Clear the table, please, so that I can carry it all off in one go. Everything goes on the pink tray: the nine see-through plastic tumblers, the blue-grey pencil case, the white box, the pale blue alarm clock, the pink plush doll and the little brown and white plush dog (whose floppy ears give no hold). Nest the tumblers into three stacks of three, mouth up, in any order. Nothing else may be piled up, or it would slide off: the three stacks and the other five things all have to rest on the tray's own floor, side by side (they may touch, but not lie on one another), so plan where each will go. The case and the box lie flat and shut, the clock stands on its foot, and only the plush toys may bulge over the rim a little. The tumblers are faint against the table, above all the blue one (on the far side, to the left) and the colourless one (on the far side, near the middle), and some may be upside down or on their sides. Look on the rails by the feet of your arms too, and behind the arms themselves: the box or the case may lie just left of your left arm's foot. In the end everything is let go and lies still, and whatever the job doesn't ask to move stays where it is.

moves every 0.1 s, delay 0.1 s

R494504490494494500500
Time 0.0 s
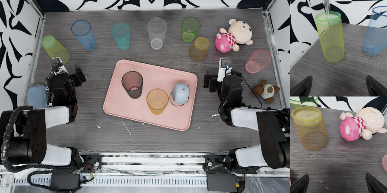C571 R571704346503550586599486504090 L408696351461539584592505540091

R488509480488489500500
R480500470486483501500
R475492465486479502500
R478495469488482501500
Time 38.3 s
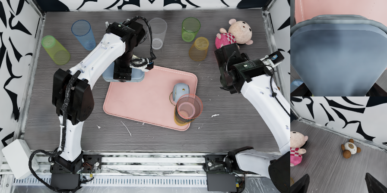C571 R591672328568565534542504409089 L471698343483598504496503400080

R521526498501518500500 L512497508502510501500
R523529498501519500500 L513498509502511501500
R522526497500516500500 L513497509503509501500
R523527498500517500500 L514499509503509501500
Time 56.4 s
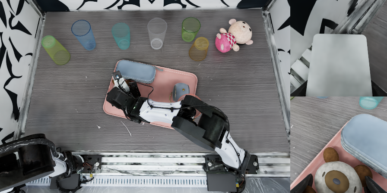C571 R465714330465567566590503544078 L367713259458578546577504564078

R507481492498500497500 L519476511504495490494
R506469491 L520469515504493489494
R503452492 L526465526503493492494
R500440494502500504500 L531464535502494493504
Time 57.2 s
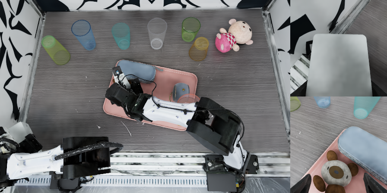C571 R468701330466567565590502544083 L379695274460578549579503561078

R529478515501505500505 L525479526500511497500
R528480512501504499500 L522481522500511498500
R529480511501504498500 L525483520499513498500
R531480511500504498500 L529484520499516499500
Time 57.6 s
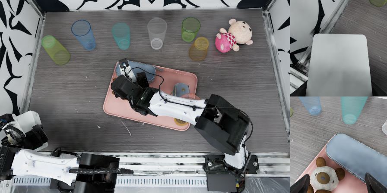C571 R474697335469567568592503539088 L388689283469578554588502547078

R527483508500504498500 L523486515499513499500
R531482511500505497500 L525486514500514500500
R533482512499506497500 L528486515500516500500
R538481515499507496500 L535484517500520501500
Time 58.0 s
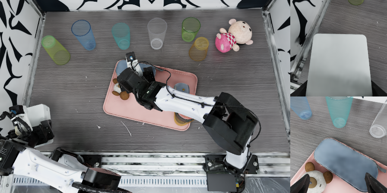C571 R482694340474568569594501534088 L398686289481579558596502529078

R540477517499508496500 L536484518500521501500
R539474518500508496500 L535485516500520501500
R536472518500508497500 L534487514500519501500
R534468520501508498500 L533488513500519501500
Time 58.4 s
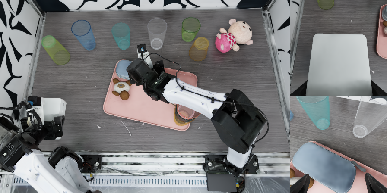C571 R493693346483571569597498526088 L412682294498579561600502501078

R534465521502509499500 L533487514501519501500
R534465521503509500500 L534488514501519501500
R535465520504509500500 L534488515502519502500
R535465520506509500500 L533488516503519502500
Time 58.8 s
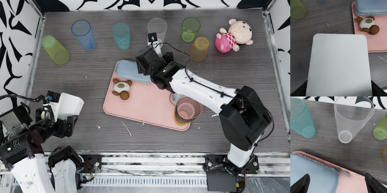C571 R503688354490571570599497516088 L426680296515580558596502472078

R535464521507509501500 L532487518504519502500
R536463522509510502500 L533487519505520501500
R537462523510510502500 L535487520506520500500
R537462523512510503500 L537487520507521500500
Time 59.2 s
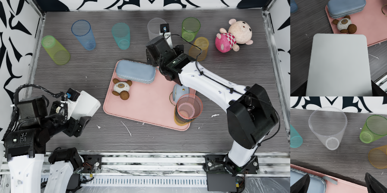C571 R513684361497570572600497507088 L440680297531581550584501446078

R537462523513510503500 L540486520508521500500
R537465521514510503500 L541486520508522499500
R539469518514510503500 L542487519509522498500
R542477514513510502500 L543488519509523498500
